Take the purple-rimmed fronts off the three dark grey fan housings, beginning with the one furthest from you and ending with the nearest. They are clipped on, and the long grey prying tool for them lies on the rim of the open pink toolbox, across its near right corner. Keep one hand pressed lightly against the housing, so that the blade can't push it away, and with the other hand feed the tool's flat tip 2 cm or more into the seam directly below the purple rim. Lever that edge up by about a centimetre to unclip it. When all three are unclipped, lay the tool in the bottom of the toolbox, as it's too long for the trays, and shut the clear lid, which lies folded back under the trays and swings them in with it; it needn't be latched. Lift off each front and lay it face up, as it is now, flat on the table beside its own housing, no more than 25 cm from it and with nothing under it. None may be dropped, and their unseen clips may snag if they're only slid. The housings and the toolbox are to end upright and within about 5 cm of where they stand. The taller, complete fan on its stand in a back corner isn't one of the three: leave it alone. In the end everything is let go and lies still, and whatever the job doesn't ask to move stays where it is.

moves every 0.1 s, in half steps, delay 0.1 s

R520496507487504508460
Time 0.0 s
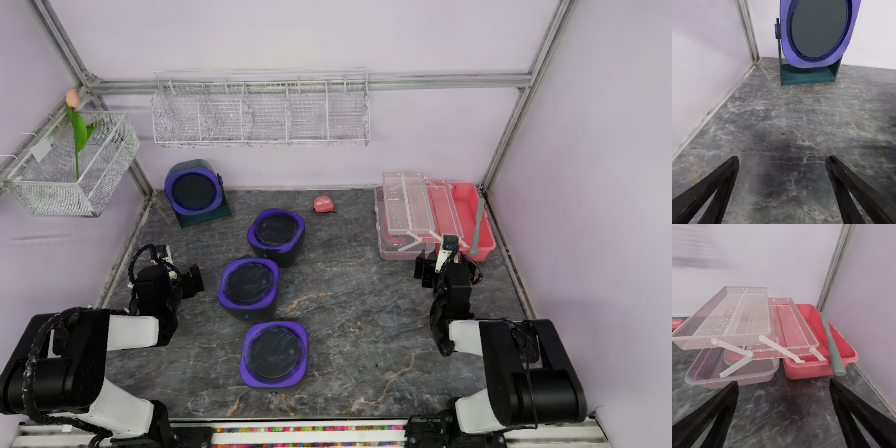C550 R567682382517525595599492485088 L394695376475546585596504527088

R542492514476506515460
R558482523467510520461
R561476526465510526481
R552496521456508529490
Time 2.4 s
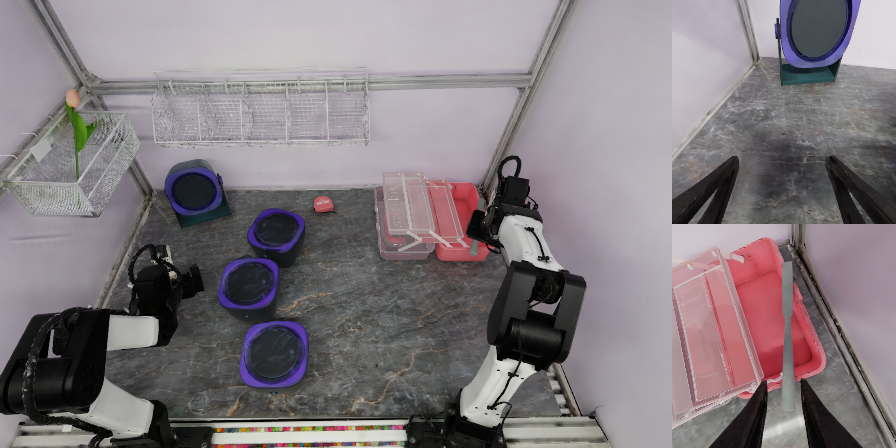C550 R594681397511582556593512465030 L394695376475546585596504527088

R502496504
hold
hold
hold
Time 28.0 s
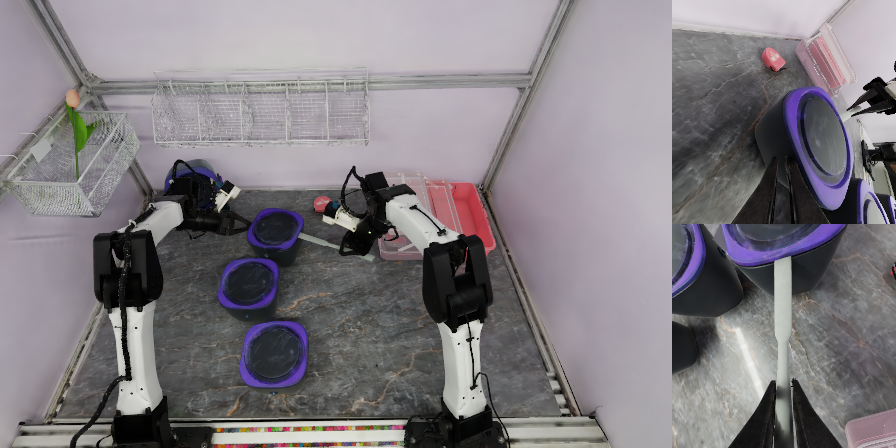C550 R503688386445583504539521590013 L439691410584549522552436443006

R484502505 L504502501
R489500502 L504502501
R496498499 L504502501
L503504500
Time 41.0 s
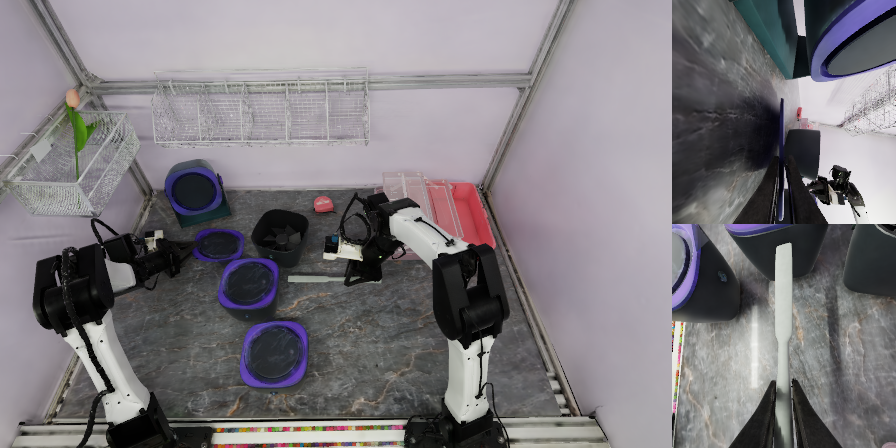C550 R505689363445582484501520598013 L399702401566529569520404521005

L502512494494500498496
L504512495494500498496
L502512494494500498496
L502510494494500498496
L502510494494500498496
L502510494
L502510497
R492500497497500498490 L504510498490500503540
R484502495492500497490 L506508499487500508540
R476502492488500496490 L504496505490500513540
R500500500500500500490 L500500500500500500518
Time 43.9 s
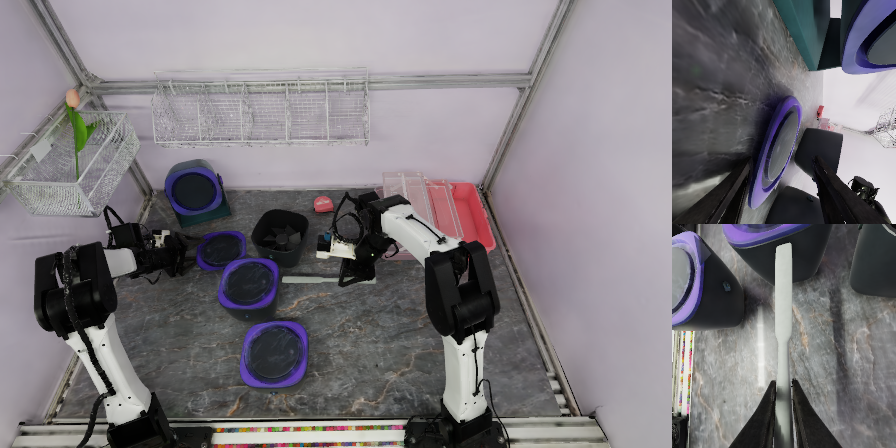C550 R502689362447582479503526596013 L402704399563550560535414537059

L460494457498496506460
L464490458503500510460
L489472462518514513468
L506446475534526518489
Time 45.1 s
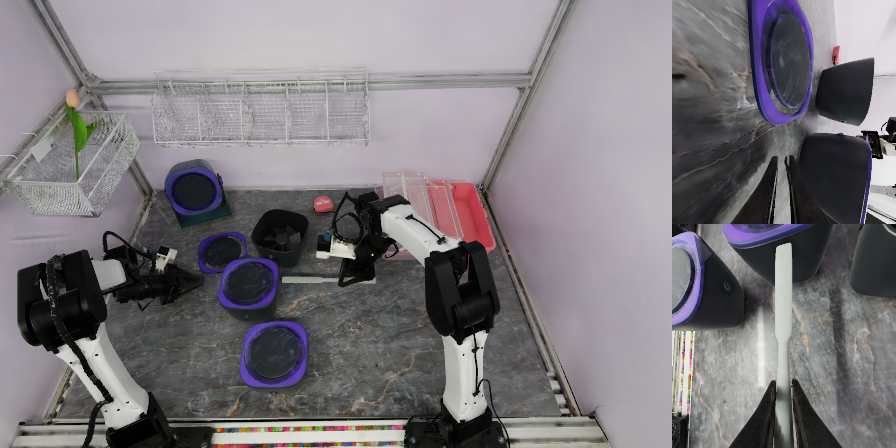C550 R502689362447582479503526596013 L408707374575553540554416510006

L538416483563546513500
L539416482563546513500
L535416486562542511500
L530420490558538509500
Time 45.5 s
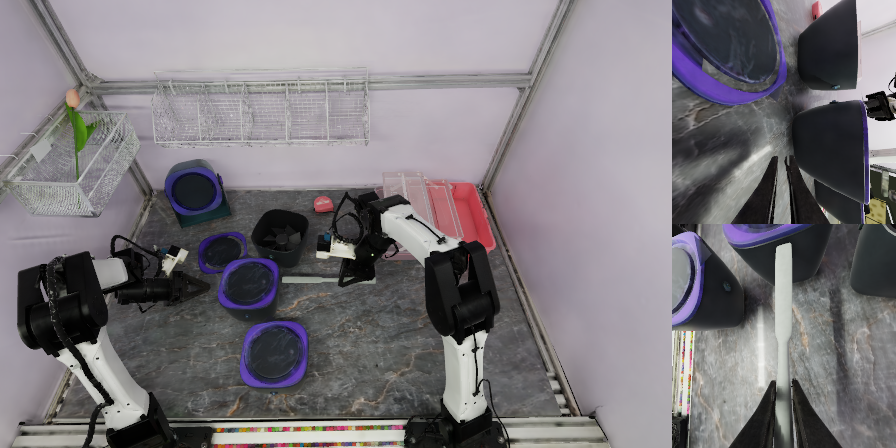C550 R502689362447582479503526596013 L415703367581551530557420483006

L524426498554532508500
L513434510546520505500
L509434514544516505500
L507436518542514504500
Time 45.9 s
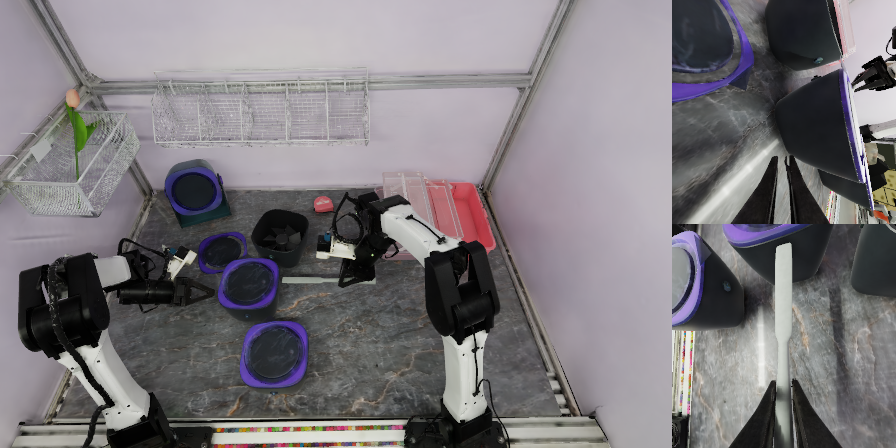C550 R502689362447582479503526596013 L419701362584550522555424465006

L507436518540512503500
L508440519539512505500
L507440520539512505500
L508440519539512505500
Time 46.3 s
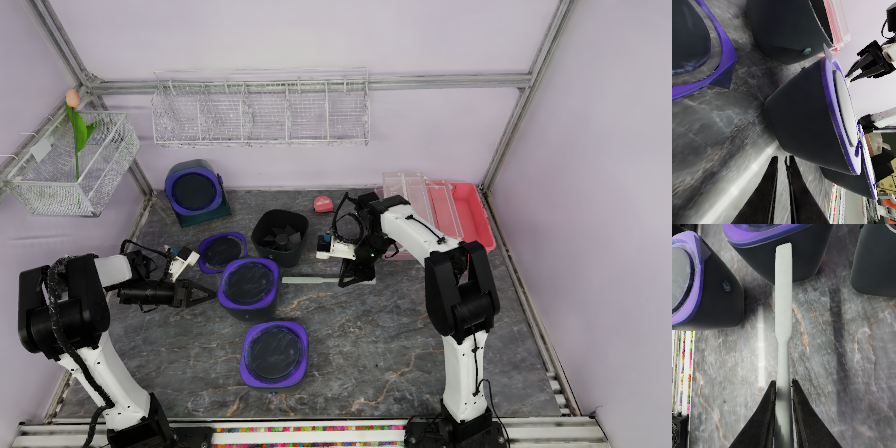C550 R502689362447582479503526596013 L421699359585550519552427457006

L504444521538508503500
L498446526533504502500
L496448529530500503500
L496450529529498502500
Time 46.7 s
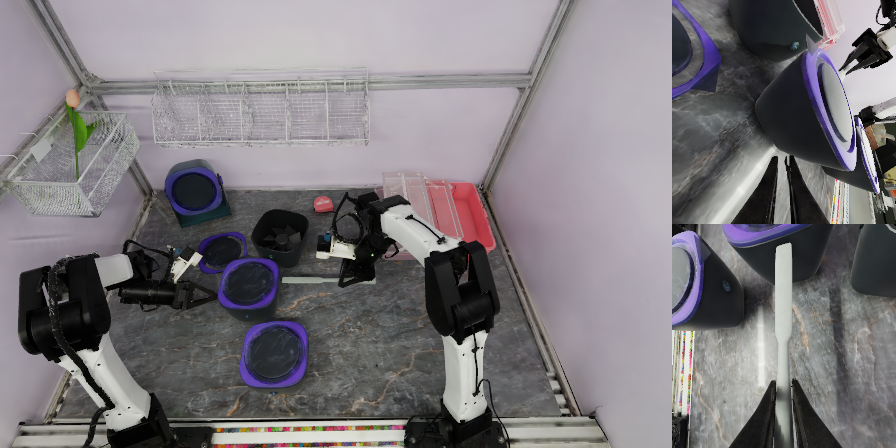C550 R502689362447582479503526596013 L423698358585549517551429451006

L494450531529498502500
L494452531529498502500
L494456531524498501500
L495468526518498499500
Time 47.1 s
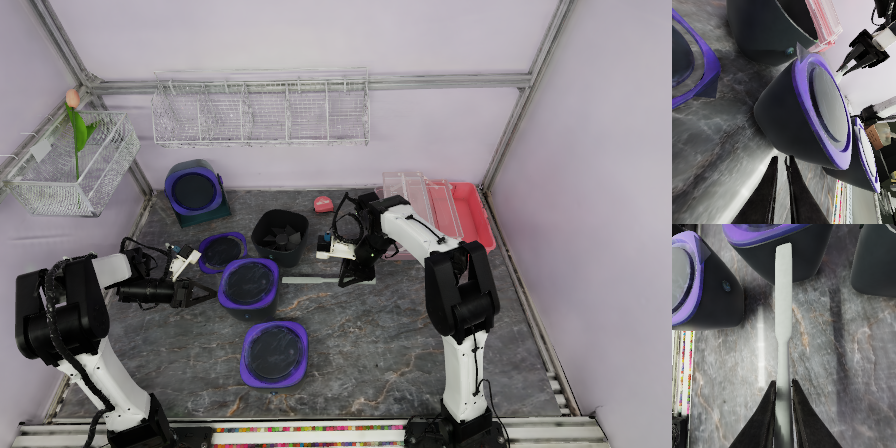C550 R502689362447582479503526596013 L422695359585549519551432447006

L497480520511498498500
L498490513507498498500
L498494506
L498496503
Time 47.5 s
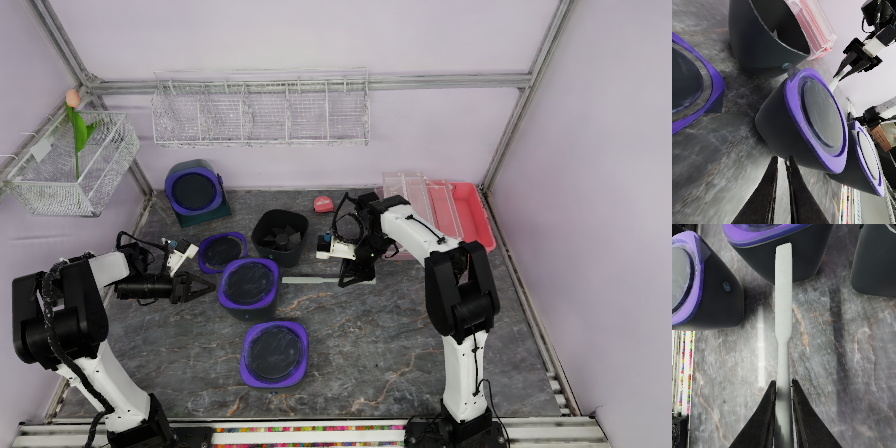C550 R502689362447582479503526596013 L422693362585547523551436443006

hold
hold
hold
hold
hold
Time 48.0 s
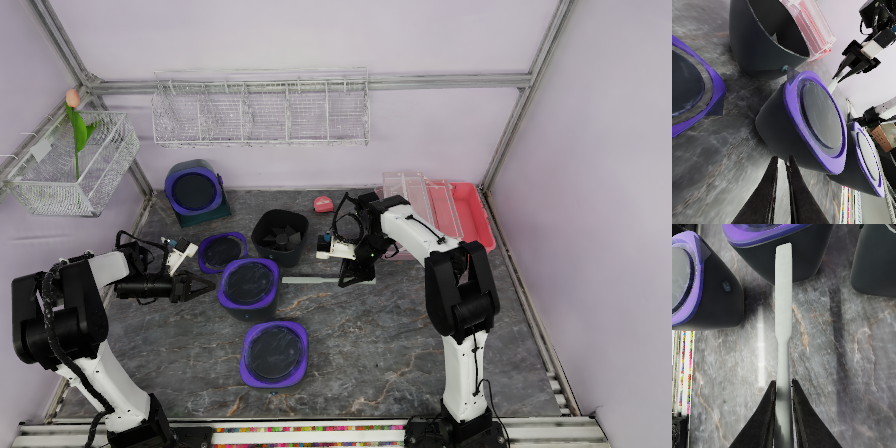C550 R502689362447582479503526596013 L422692362585547523551436443006

R498502499 L507498498499502502500
R496506499498498499490 L511496498
R496506499 L510496497
R497504500 L512496497500504503500
R499504502 L512498497
R500504503 L511500496
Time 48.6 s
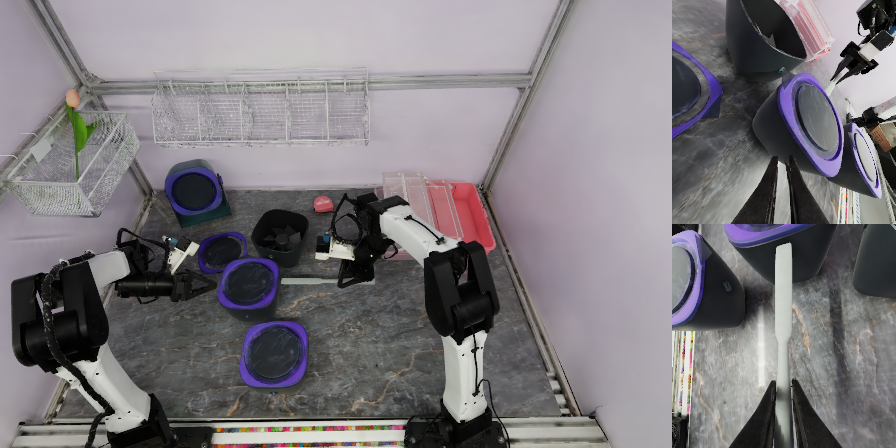C550 R501689362447582479502526596013 L424691362585547523551436442006

R500504503 L507502498
R500504503 L502506497
R500504503 L502508497
R500504503 L502508497
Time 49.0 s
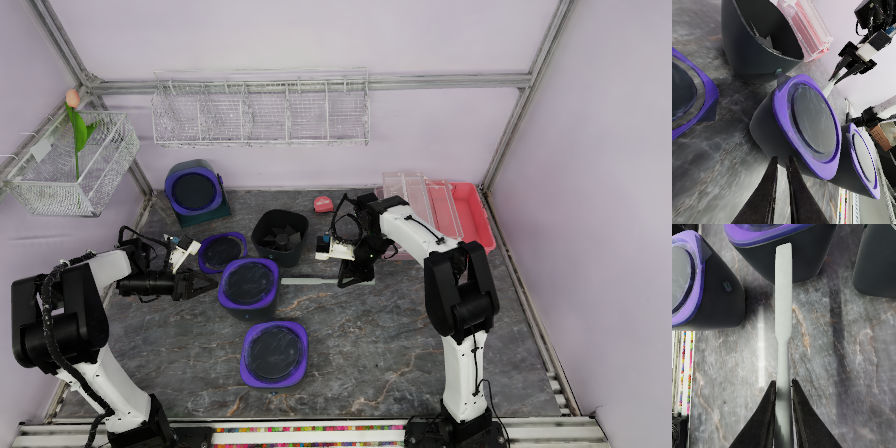C550 R501689362447582479502526596013 L424690362585547522551437441006

R500504503 L502508497
R500504503 L501508496
L501508496
L499508494
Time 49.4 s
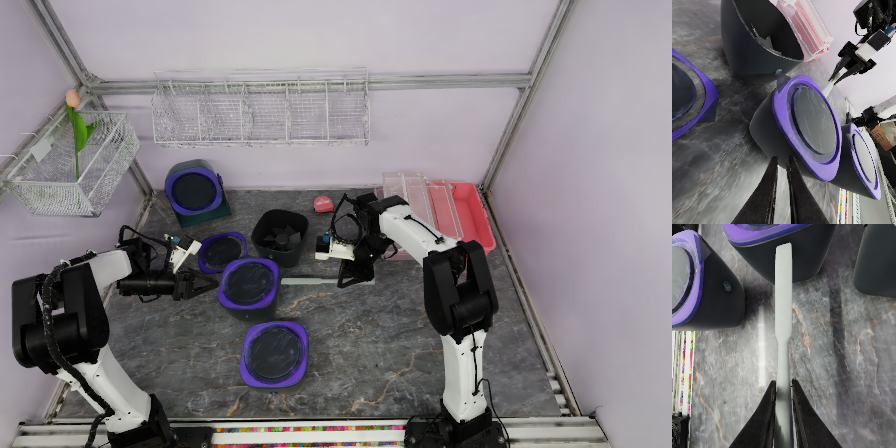C550 R501689362447582478502527596013 L425690362585547522550437441006

L499508494
L499508494
L500506497
L498504499
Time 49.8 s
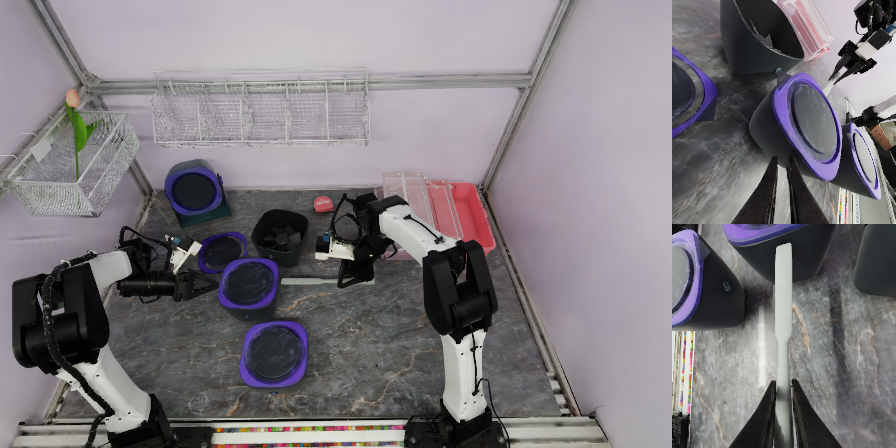C550 R501689362447582478502527596013 L425690362585547522551437442006

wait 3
R494500495500498500490
R489500492500496500490
R486500489
R487500490
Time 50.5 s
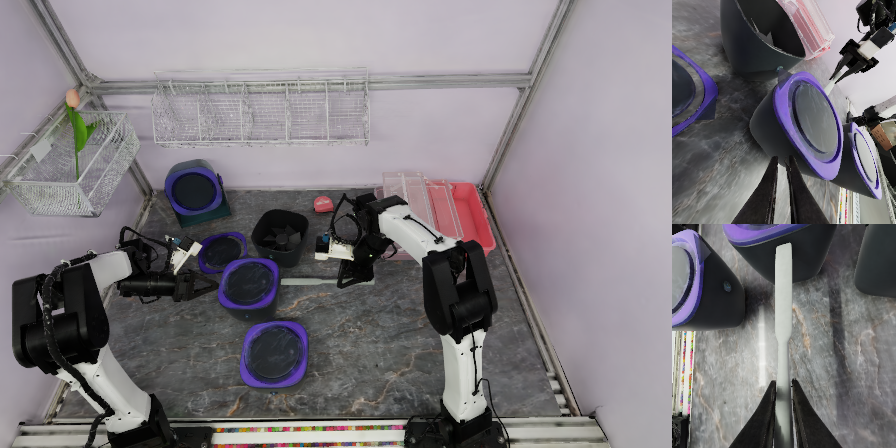C550 R501689362447582478501527596013 L425691362585548522551437442006

R492500494
R495500496
R497500498
R496498499502498501490
R494496501
R495496504
R494494505503498502490
R494492505
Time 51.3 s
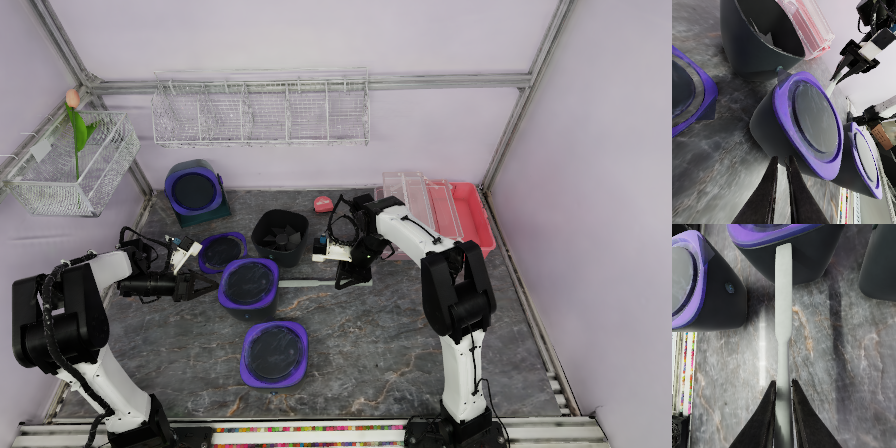C550 R500689361448582477500527596013 L425691362585548522551437441006

R492492507506498502490
R493490510506498502490
R493488510508500503490
R493490510506500502490
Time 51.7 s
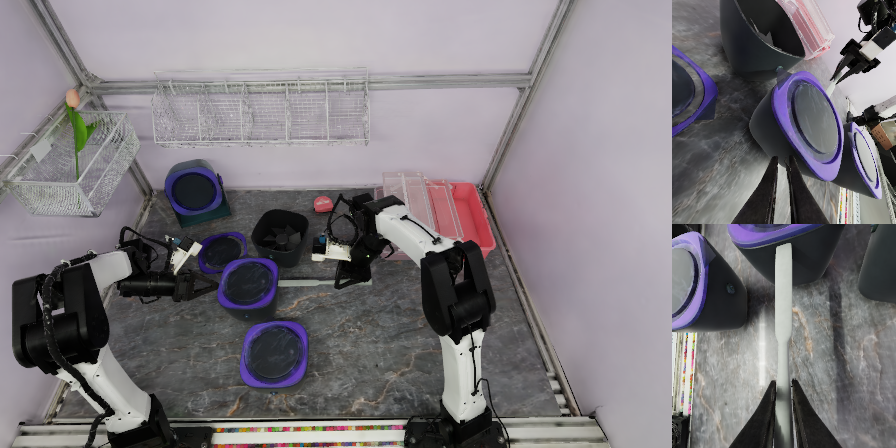C550 R499689361448582477500527596013 L425691362585548522551437442006

R494492508505500504490
R494492508
R494492508
R494492508
R494492508
R495492506
R495494504
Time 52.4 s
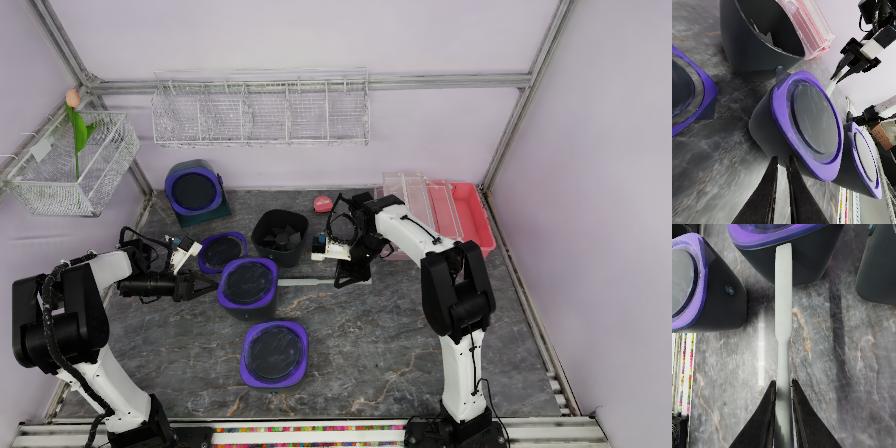C550 R499688362448582478500526597013 L425691362585548522551437442006

R497496500
R499496502
R499496502
R498496499
R498496499
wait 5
R497498498 L507500500
R494498495500498500490 L513498500
R492500494 L512498501
R490500490500496500490 L508500499
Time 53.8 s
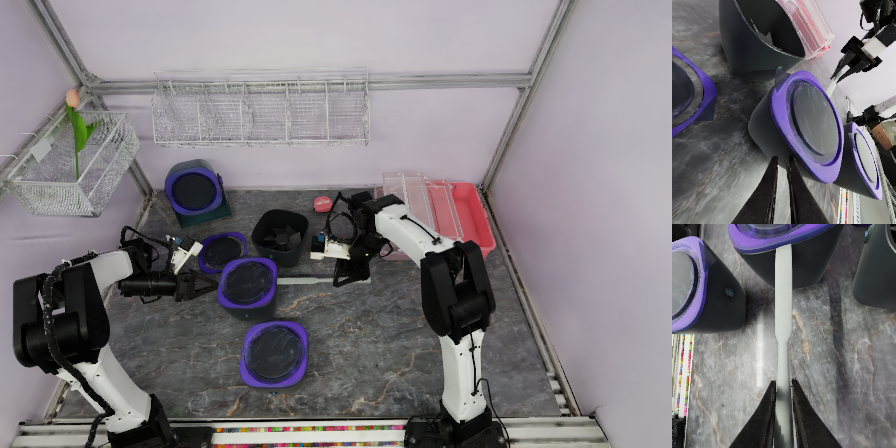C550 R498688362447582479499525597013 L426691362585548521551437441006

R492500491 L504498498
R494500491 L505498496
R493500492 L505498496
R493500492 L505498496
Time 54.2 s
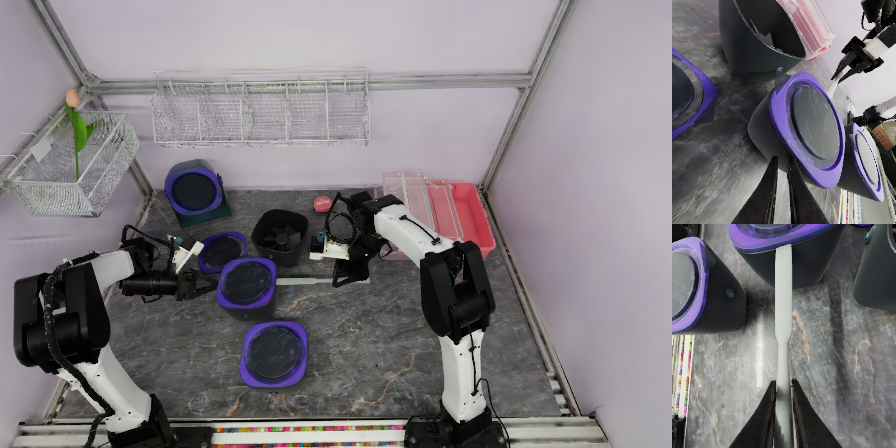C550 R498688362447582478499525597013 L425691362585548522551437441006

R495500494 L505498494
R495500494 L505498494
R495500494 L505496494
R495500494 L504494495
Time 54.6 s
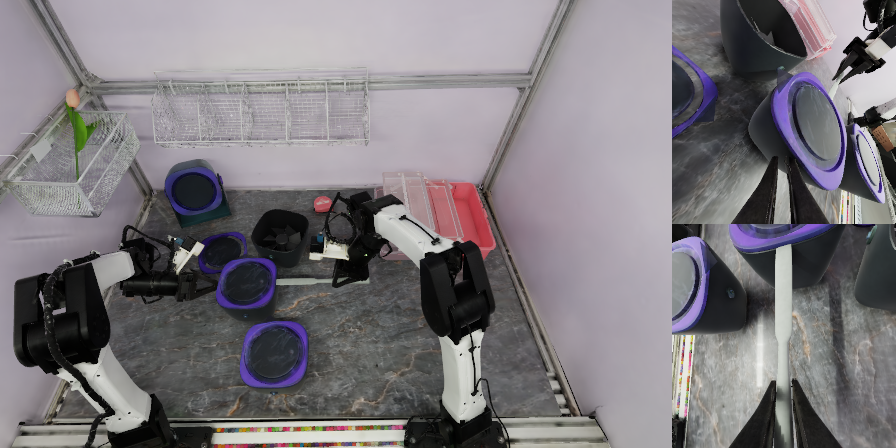C550 R498688362447582478499525597013 L426691362585548522551437442006

R496500495 L504494495
R496500495 L505494496
R496500495 L505494496
R495500496 L504496498
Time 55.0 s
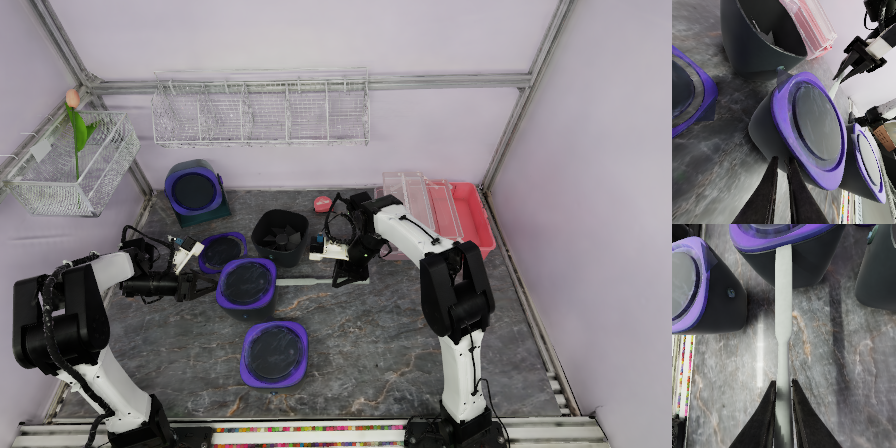C550 R498688361447582478499525597013 L425691362584549522552437442006

R495500496 L504496498
R495500496 L504496498
R497500498 L504496498
R497500498 L504496498
L503496500
hold
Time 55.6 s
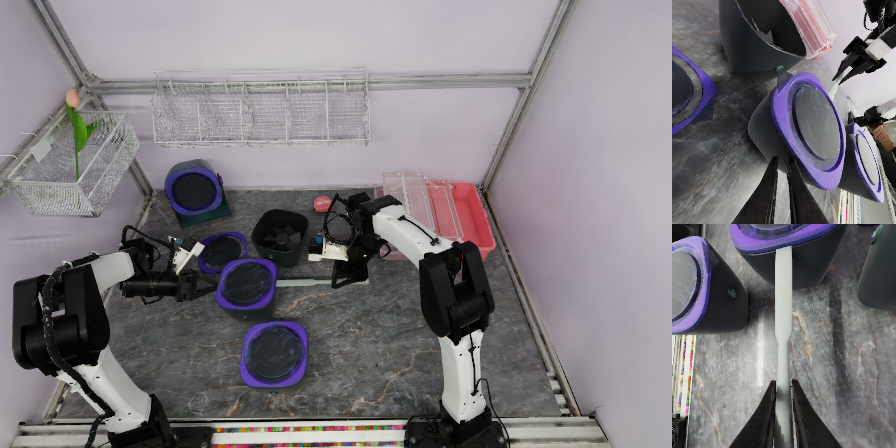C550 R497688361448582478498525597013 L426691362584549522552437442006

hold
hold
R502500504
R502500504
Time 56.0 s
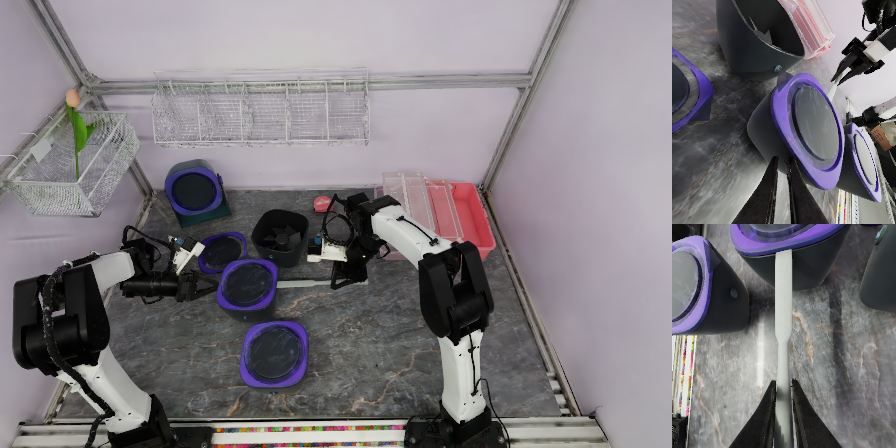C550 R497688360448582477498525597013 L426691361585548521551436442006

R502500504
R502500504 L498500503
R503500502 L498500503
R503500502 L498500503
L498500503
R498498499497504500490 L498500503
R492496494494506501490 L498500503
R487494490494508501490 L498500503
R481494488493508502490 L498500503
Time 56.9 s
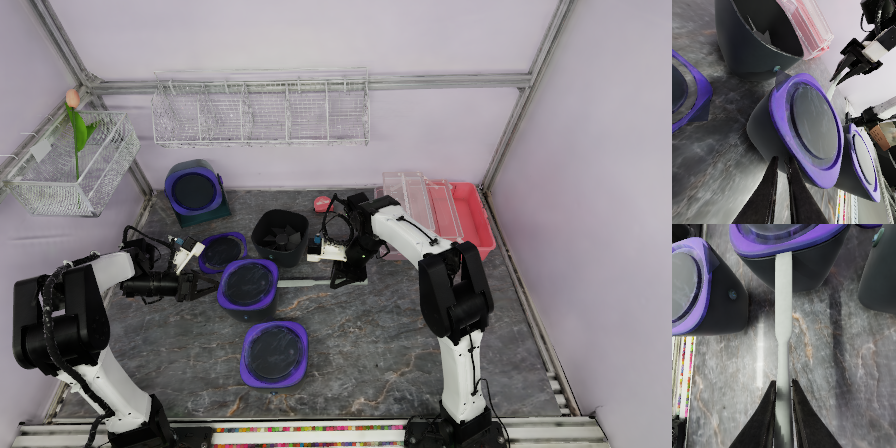C550 R496688361447582478498525597013 L426690361585548521551436442006

R476494489494506501490 L498502503
R472494491 L498502503
R473494492
R471496496
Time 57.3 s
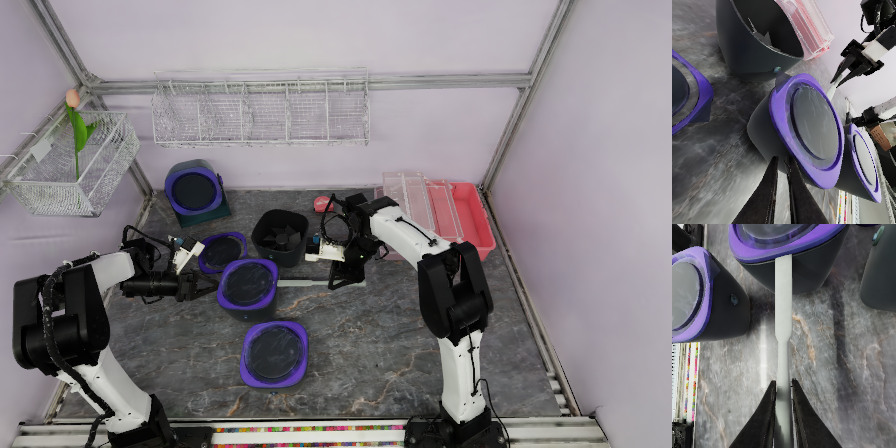C550 R495688360447581477501528596013 L426690362585548522551436442006

R470498497
R472498501
R469502504
R470504507502500504490
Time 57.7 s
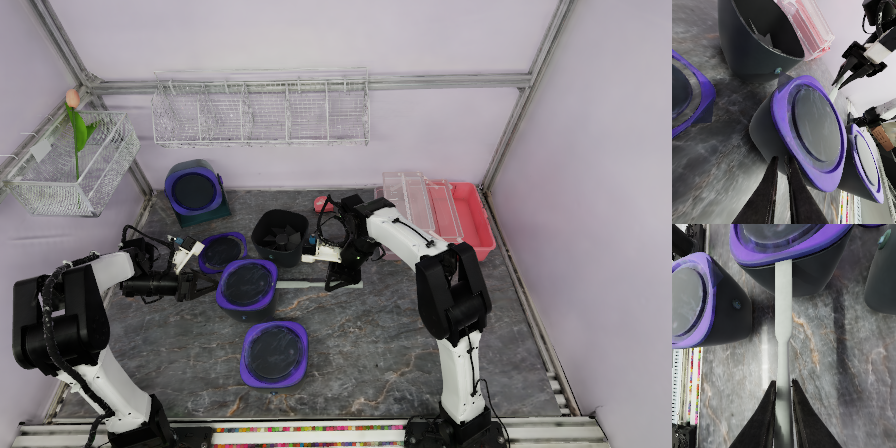C550 R493688359447581476501529596013 L426691362585548522551437441006

R470504510
R474506511
R477506510
R480506510
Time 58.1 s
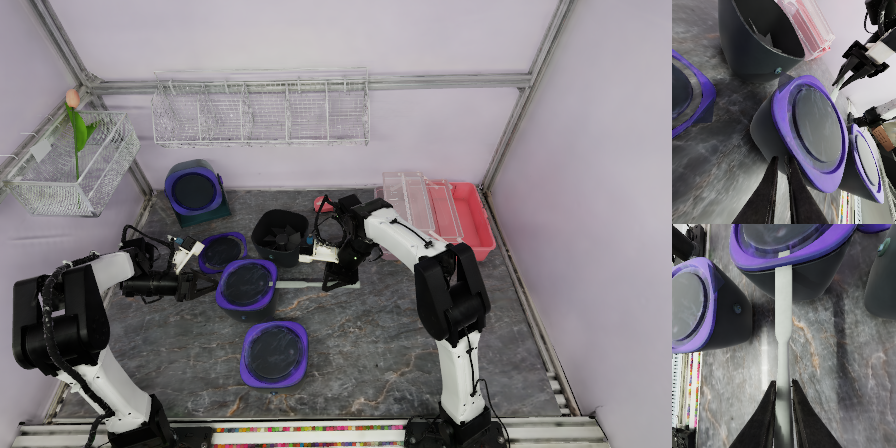C550 R492688359446581477501528596013 L426691362585548522551437441006

R481506508
R484506508
R485506506
R490506503
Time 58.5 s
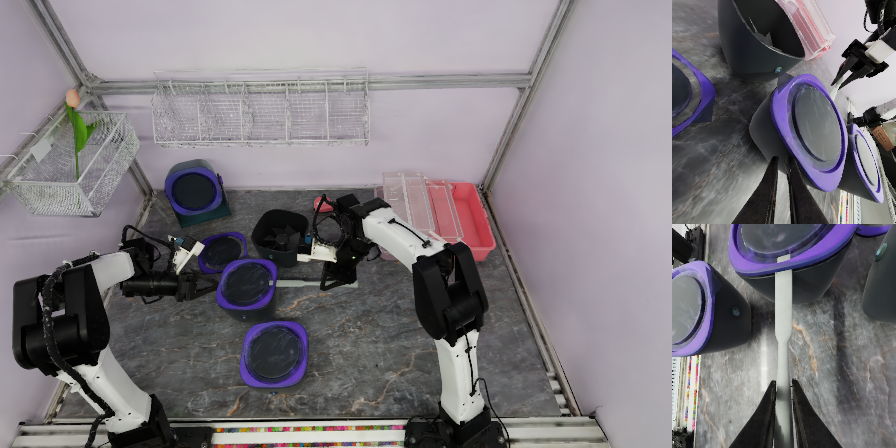C550 R490688359446581477501528596013 L426691362585548522551437442006

R493502502
hold
hold
hold
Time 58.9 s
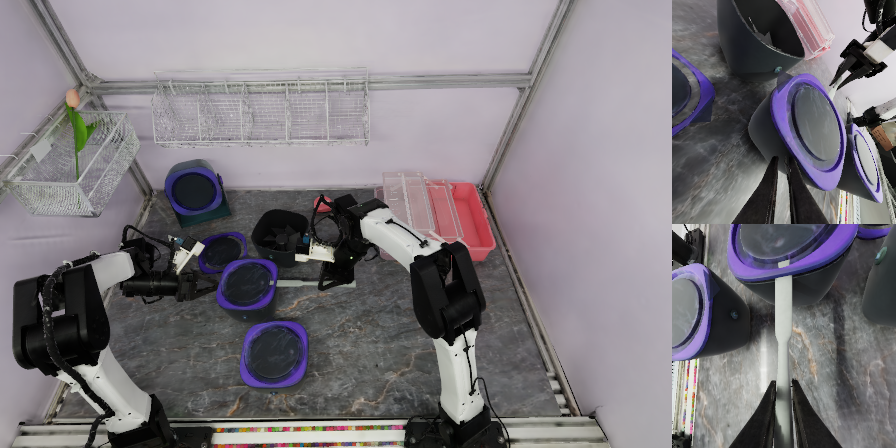C550 R489688360445581477501528596013 L426691362585548522551437442006

hold
hold
R503500500
R504500498
R503500500
R504500498
R504500498
R503500500
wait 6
R498504499500500507490
R493508500501502516490
R487512500500502523490
R484514501500502530490
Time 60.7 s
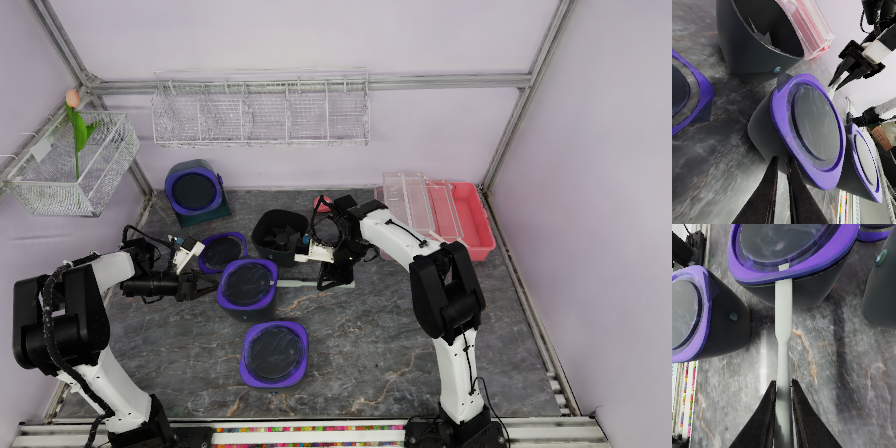C550 R488689360443579477500529596013 L426691362585548522551437442006

R478498503506500519490
R480488503505500506490
R479478504505502496490
R477476500503502490490
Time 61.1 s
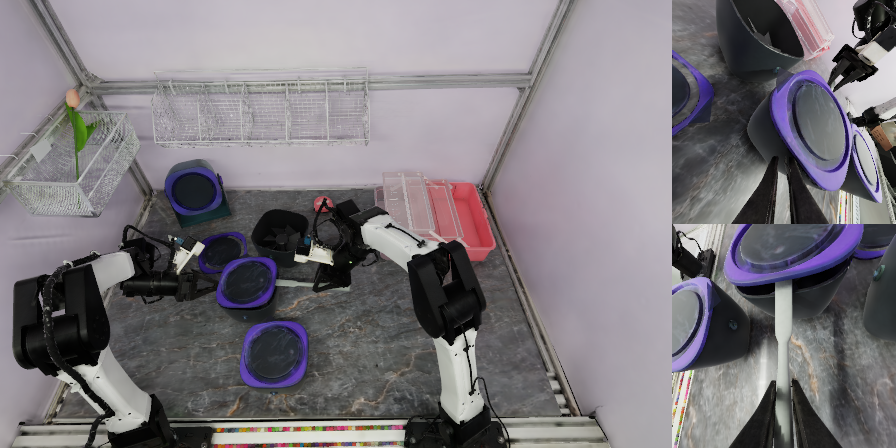C550 R485690360436573477498528596013 L426690362585548522551437442006

R487486498501502488490
R504504495498502486490
R516520495496504485490
R521524498496504485490
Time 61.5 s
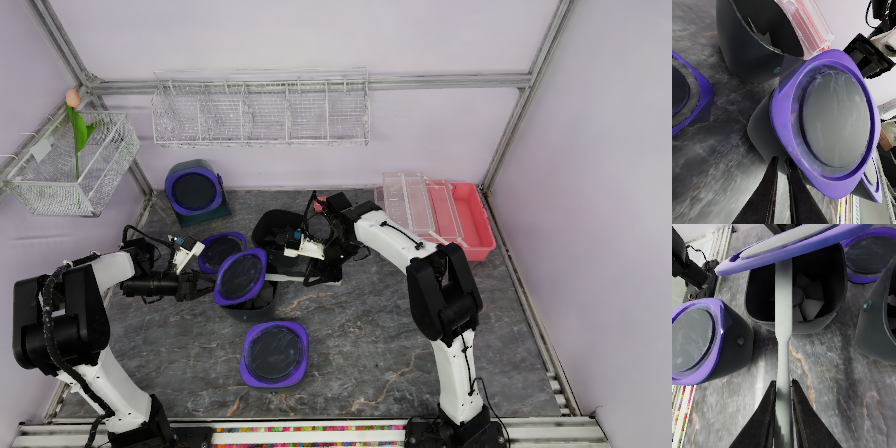C550 R480685360435573478496526596013 L426690362585548522551437442006

R519524502498504486490
R518524503500504487490
R516522502498502489490
R512518501499502492490
